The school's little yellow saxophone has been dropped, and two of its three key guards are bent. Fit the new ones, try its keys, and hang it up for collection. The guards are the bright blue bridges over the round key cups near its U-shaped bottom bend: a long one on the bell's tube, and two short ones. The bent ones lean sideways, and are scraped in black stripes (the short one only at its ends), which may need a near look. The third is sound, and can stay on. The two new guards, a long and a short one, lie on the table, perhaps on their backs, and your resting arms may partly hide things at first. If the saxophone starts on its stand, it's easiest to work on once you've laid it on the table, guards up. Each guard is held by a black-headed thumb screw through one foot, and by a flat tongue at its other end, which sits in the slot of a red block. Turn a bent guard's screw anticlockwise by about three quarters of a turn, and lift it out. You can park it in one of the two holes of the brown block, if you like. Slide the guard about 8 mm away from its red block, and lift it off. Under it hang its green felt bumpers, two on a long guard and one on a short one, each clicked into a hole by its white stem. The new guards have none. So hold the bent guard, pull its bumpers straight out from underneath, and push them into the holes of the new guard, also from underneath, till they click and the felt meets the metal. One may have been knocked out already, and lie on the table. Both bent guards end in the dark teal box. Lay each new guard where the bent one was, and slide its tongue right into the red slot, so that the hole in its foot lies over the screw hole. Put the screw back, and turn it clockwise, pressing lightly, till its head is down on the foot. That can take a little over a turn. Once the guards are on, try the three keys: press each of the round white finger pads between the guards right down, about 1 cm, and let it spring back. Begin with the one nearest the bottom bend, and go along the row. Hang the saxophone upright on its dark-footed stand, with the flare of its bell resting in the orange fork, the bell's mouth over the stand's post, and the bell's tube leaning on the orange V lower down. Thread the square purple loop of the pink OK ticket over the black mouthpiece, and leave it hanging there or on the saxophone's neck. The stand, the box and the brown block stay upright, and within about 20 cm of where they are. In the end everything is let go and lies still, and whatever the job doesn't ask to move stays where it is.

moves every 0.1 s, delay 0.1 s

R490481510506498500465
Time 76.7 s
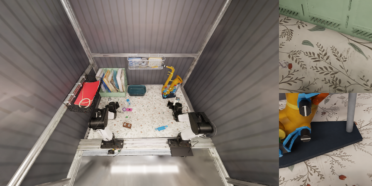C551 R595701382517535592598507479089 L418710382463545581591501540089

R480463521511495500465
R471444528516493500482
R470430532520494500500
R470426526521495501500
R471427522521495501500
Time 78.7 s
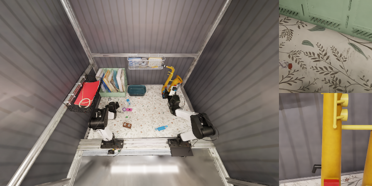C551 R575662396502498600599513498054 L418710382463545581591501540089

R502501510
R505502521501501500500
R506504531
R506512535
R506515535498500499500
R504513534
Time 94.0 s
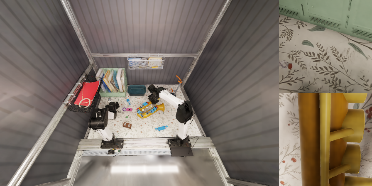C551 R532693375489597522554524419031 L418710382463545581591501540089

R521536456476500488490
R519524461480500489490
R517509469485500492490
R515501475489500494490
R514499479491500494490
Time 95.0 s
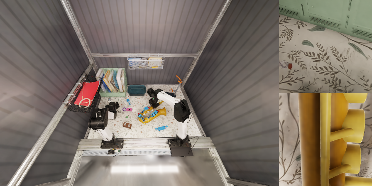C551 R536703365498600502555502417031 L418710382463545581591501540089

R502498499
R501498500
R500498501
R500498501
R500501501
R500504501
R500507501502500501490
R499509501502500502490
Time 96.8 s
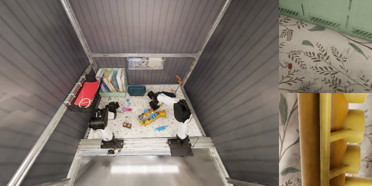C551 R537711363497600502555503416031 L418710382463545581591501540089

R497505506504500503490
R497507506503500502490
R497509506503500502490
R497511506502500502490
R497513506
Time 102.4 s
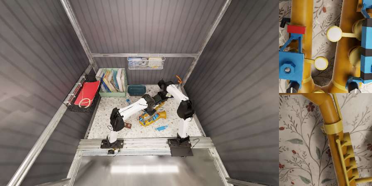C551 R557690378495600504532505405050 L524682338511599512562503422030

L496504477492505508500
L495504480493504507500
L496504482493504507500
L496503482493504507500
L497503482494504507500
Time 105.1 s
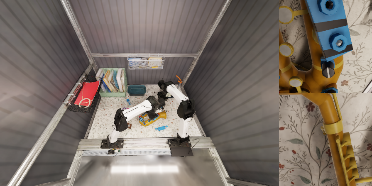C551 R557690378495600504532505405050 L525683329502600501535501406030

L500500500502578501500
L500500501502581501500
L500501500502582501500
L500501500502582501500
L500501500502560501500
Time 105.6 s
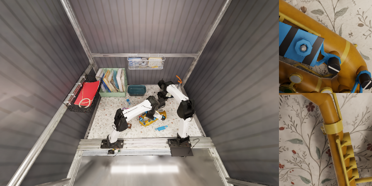C551 R557690378495600504532505405050 L525682329502600502446502416030

L501501500501538501500
L501501500500519500500
L501501500500510500500
L500502500500505501500
L500502500
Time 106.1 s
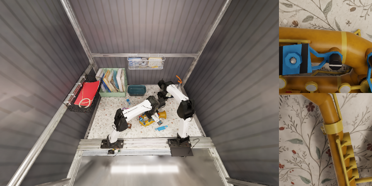C551 R557690378495600504532505405050 L525682329503600502417503444030

L500502500
hold
hold
hold
hold
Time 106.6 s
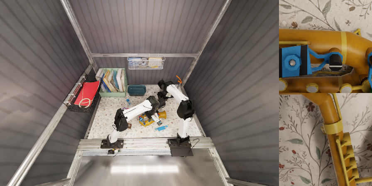C551 R557690378495600504532505405050 L526683329502600501416503446030

hold
L498509498
L496517497
L495525496499501501500
L496522497
L501515499502501496500
L502511501503501494500
L504502502503501494500
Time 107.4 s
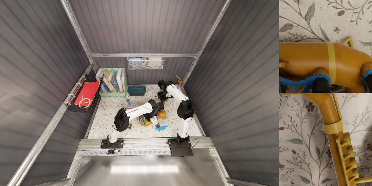C551 R557690378495600504532505405050 L523695327495600498416495446030

L504500502503501494500
L504499502503501494500
L501501501502501495500
L500498500502500496500
L501497501502500495500
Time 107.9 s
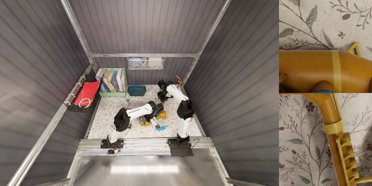C551 R557690378495600504532505405050 L523699327496600499415496447030

L501497501502500495500
L501500501502500496500
L502500501502500496500
L503497502502500495500
L503496502503500495500
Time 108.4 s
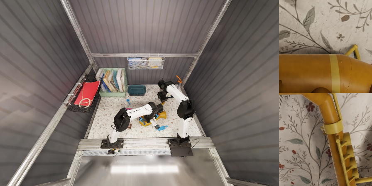C551 R557690378495600504532505405050 L523701326496600498415496447030

L504495503503500495500
L504494503503500495500
L504494503503500495500
L504494503503500495500
L504494503502500495500
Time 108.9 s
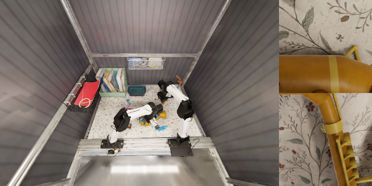C551 R557690378495600504532505405050 L523702326497600499415496447030

L504494503502500496500
L503496502
L501499501
hold
hold
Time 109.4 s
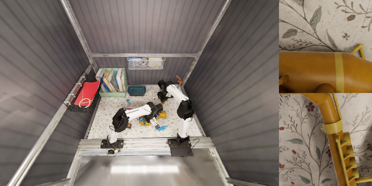C551 R557690378495600504532505405050 L524700327500600501415501447030

hold
hold
L500501500500500500470
L500501500500500500470
L498501499499500501486
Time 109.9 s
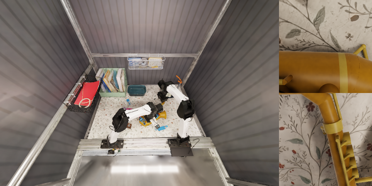C551 R557690378495600504532505405050 L524700327502600501415502447014

L498501499499500501486
L498501499499500501486
L498501499
L498501499
L498500499499478501490
L498500499498455501490
L498500499498436500490
L498499498498426500490
L499499498498421500490
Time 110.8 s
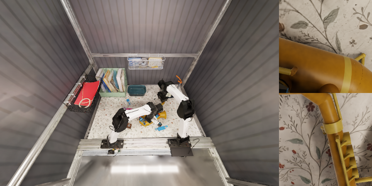C551 R557690378495600504532505405050 L524700327502600502440502420014

L499499497498419500490
L498499498497417500490
L498499498497417500490
L498499498497416500490
L499500497497416500490
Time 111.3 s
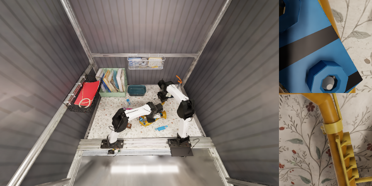C551 R557690378495600504532505405050 L523700328501600502529502404014

L499500497497416499490
L499500497497416499490
L499500498497416499490
L499500498497416500490
L499500498497416500490
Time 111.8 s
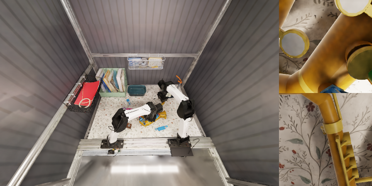C551 R557690378495600504532505405050 L523699327501600502595500470014

L499500497498416500490
L499500498498416500490
L499500498498416500490
L499500499498439500490
L499500499499461501490
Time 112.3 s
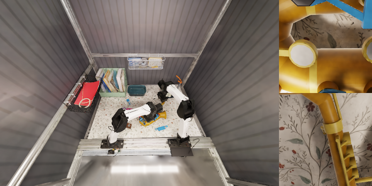C551 R557690378495600504532505405050 L523699327501600501579498561014

L499501499499479501490
L499501499499488501490
L499501499499493501490
L499501499499496501490
hold
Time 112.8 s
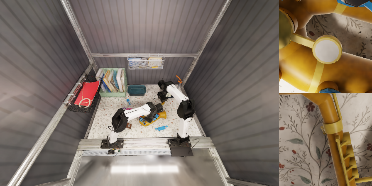C551 R557690378495600504532505405050 L523699326502600501562498578014

hold
hold
hold
hold
hold
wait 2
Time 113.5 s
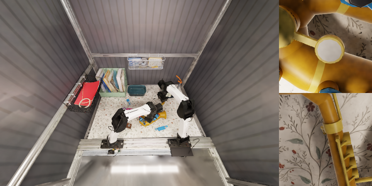C551 R557690378495600504532505405050 L523699326502600501561498579014

hold
L499502499500501501514
L499502499500500501512
L499502499500509501510
L499502500501518501500
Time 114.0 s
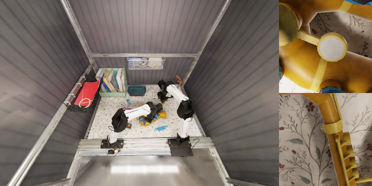C551 R557690378495600504532505405050 L523699326501600500561499579025

L500501501501538500500
L500501501502554500500
L500501501502566500500
L500501502502571500500
L500501502502574500500
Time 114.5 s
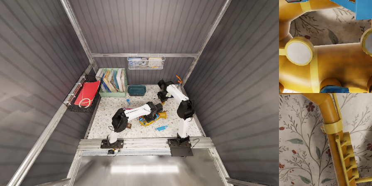C551 R557690378495600504532505405050 L523699326501600499592499540025

L500501502503576500500
L500501503503577500500
L500500503503577500500
L500500504503577500500
L501500504503577499500
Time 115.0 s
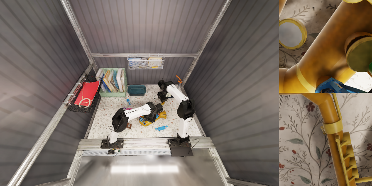C551 R557690378495600504532505405050 L522699325500600498588499453025

L502500505503577499500
L502500505503577499500
L503499505503556498500
L503499506503535498500
L504498506503518498500
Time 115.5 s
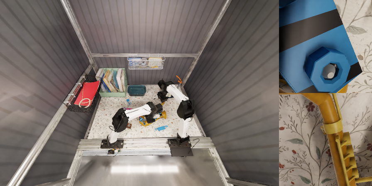C551 R557690378495600504532505405050 L522700326499600498525499403025

L505498505503510498500
L505498505502505498500
L505498505502503498500
L504499505502501498500
L503500503
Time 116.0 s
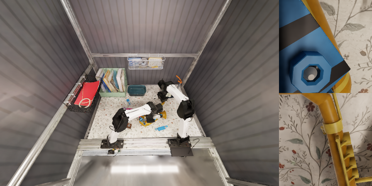C551 R557690378495600504532505405050 L522699326499600499513499401025

L503500503
L502500502
L501500502
hold
hold
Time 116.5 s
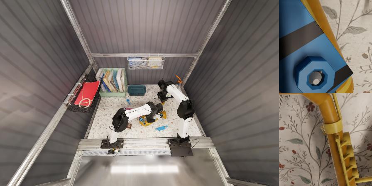C551 R557690378495600504532505405050 L523699327500600501512500401025

hold
hold
L499500499500500500474
L499500499500500500474
L499500499500500500485
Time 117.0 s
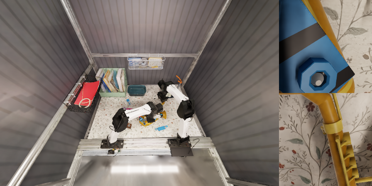C551 R557690378495600504532505405050 L523699327501600501512501401015

L499500500500500500485
L499500500500500500485
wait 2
L499500499500477500490
L499500499499455500490
L499499499499436500490
L499499500499426499490
L499499499499421499490
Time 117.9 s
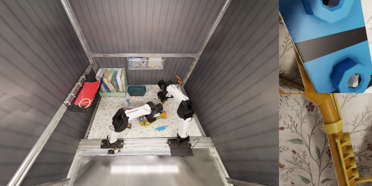C551 R557690378495600504532505405050 L523699327501600501549500413015

L499499499499419500490
L499499499499418500490
L498499499498418500490
L498499499498417500490
L498499499498417500490
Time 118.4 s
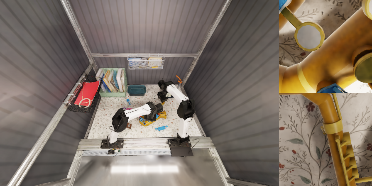C551 R557690378495600504532505405050 L523699327501600501599499489015

L498499499498417500490
L498499499498417500490
L498494498499439500490
L498489498499461501490
L498477498499480501490
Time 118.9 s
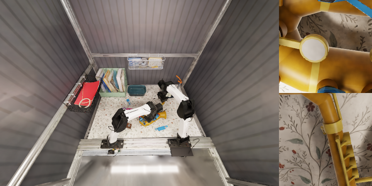C551 R557690378495600504532505405050 L523698326502600501571498570015

L498465498499490501490
L497470497499495502490
L495483496499497503490
L491496493497498505490
L491500493497499505490
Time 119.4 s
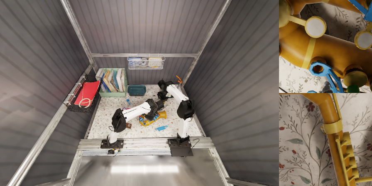C551 R557690378495600504532505405050 L525689327504600502561495579015

L493499495498500504490
L495499495498500503490
L496499496
L499499498
hold
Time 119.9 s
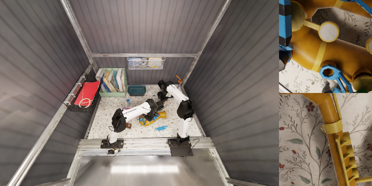C551 R557690378495600504532505405050 L523689326501600500561499579015

hold
L501502499
L501502499
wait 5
L490495490500507500490
L481490480500514500490
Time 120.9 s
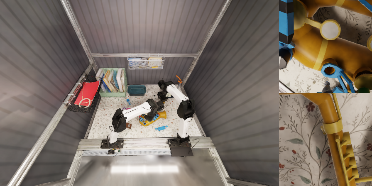C551 R557690378495600504532505405050 L523689326501600500561500579015

L479488478500515500490
L472481482502516497490
L465480486502516496490
L460484488502515497490
L460491497502511497490
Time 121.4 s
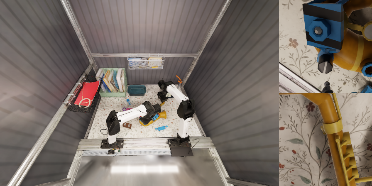C551 R557690378495600504532505405050 L512687317498600498573503568015

L460498505502507497490
L457505510502503498490
L458509512502501497490
L460510511503500496490
L461512512503498496490
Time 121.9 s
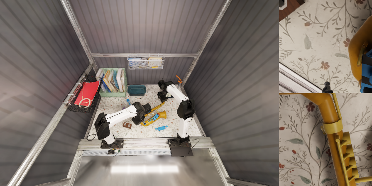C551 R557690378495600504532505405050 L495689318497600497576504565015

L476507509503499496490
L478509507504499496490
L478511505504499496490
L473513503503499496490
L475510505504498496490
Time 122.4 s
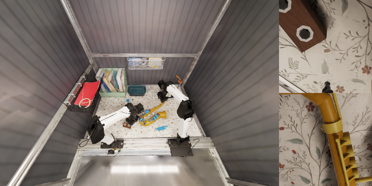C551 R557690378495600504532505405050 L482695319497600497572504569015

L485506506504500496490
L492507505504501497490
L495509505503501497490
L495510503503501497490
L495509503503500497490
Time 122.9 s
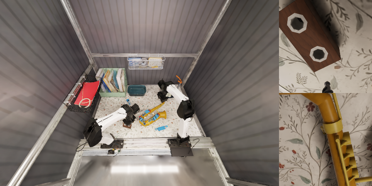C551 R557690378495600504532505405050 L477699319498600497571504571015

L497507504504501497490
L497506504504500497490
L497506504504500497490
L496505504504500497490
L497502505504501497490
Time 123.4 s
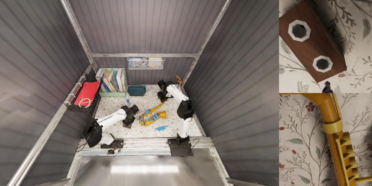C551 R557690378495600504532505405050 L475703319498600497570503571015

L498500505503501497490
L499499504503501498490
L499499503503501498490
L499499503503501498490
L499499503503501498490
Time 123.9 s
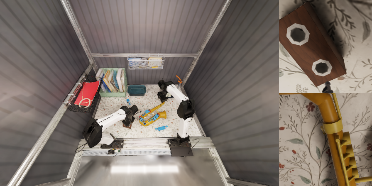C551 R557690378495600504532505405050 L475704320499600498570502571015

L499499502
L499499502
L499499502
hold
hold
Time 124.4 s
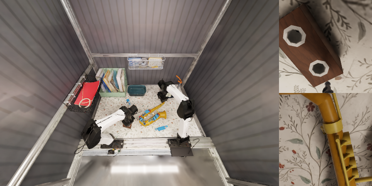C551 R557690378495600504532505405050 L475703320501600500571499571015

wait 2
L496502499
L494503498
L494503499
L495503499
L496504500
